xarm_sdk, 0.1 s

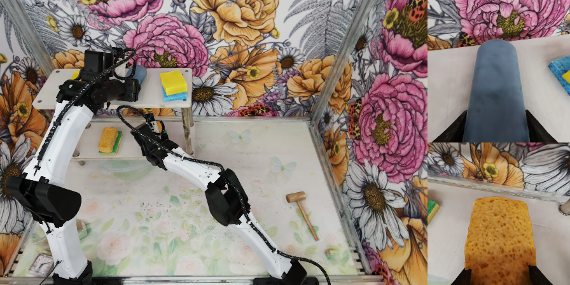R 498 143 136, 81 19 -56, 23 -97 0, 51. L 523 194 369, 82 -11 -55, -15 -99 -1, 61. Camera -139 -68 880, 64 -2 -77, -1 -100 1
right.set_servo_cartesian([498.4, 143.4, 135.8, 179.9, -56.0, 13.3])
right.set_gripper_position(460)
left.set_servo_cartesian([523.0, 194.5, 368.5, -178.6, -56.4, -9.5])
left.set_gripper_position(550)

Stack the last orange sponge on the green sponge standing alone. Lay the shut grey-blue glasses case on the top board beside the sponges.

right.set_servo_cartesian([507.0, 137.5, 126.6, 179.4, -57.4, 11.8])
right.set_gripper_position(404)
left.set_servo_cartesian([526.7, 192.7, 386.2, -180.3, -60.6, -8.6])
left.set_gripper_position(457)
